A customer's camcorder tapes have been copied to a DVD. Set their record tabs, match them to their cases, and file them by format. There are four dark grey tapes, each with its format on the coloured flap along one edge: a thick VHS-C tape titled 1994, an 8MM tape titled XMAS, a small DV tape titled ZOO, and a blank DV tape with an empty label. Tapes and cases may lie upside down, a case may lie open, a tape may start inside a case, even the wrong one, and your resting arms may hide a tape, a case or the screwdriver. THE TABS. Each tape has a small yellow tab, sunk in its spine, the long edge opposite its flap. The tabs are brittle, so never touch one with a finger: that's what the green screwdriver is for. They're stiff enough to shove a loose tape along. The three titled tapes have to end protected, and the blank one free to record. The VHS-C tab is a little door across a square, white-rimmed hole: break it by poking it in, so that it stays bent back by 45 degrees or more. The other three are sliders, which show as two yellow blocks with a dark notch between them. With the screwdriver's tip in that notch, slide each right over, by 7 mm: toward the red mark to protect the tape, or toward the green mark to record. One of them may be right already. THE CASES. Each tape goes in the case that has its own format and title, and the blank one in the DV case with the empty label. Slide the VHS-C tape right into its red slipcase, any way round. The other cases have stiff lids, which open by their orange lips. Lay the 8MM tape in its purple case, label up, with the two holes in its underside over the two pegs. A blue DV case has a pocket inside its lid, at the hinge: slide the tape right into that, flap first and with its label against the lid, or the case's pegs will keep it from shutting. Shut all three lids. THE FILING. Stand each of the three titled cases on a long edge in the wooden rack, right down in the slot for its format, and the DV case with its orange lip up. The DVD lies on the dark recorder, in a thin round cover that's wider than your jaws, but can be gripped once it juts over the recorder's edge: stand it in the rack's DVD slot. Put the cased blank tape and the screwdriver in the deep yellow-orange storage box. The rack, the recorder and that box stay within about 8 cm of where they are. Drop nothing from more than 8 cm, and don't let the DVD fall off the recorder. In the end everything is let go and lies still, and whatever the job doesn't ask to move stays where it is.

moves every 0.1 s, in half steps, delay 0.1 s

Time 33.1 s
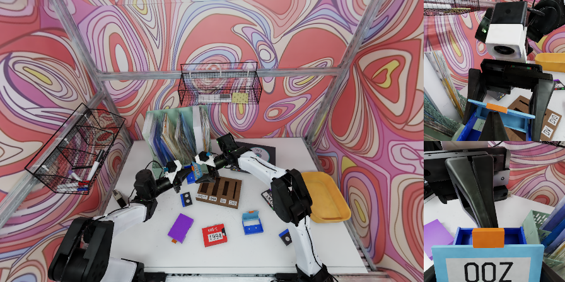C546 R476667362408534479472485595079 L479656361584503555554518418000

R505500506 L550494520
R505500506 L542502522
R504500504 L524508518496496500500
L513510515
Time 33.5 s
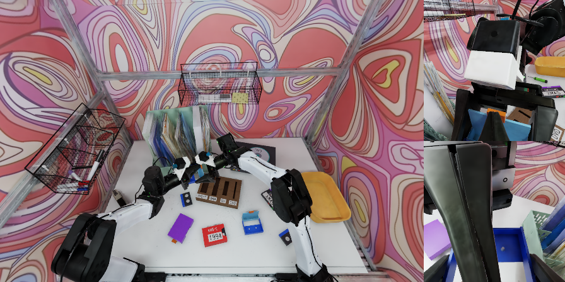C546 R476667362408534479472485595079 L485654362583502555554519418000

L507510509
L507508507
L483506493
L462506479
